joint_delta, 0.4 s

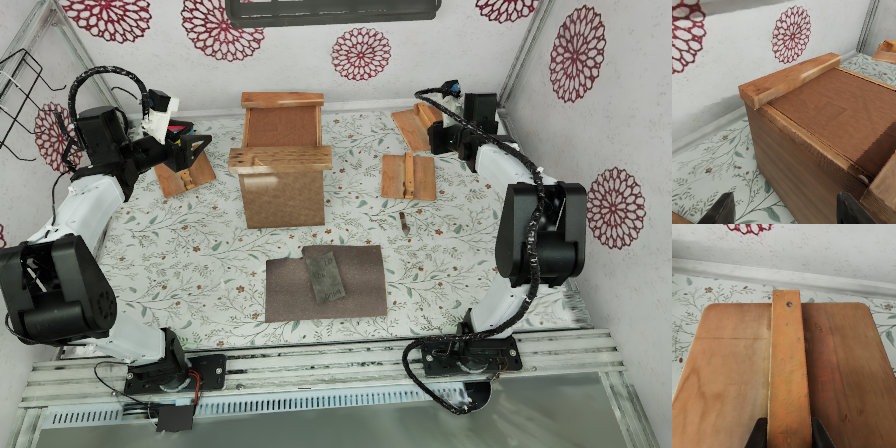R joints -4 96 67 -9 -14 -7, 482 -293 179, 80 19 -57, 21 -98 -4, 19. L joints 8 87 63 -3 48 20, 431 241 262, 70 -66 -29, -69 -73 0, 55. Camera -186 -29 861, 53 -2 -85, -6 -100 -2

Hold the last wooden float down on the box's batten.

R547447569400408446481 L457595682207666700501
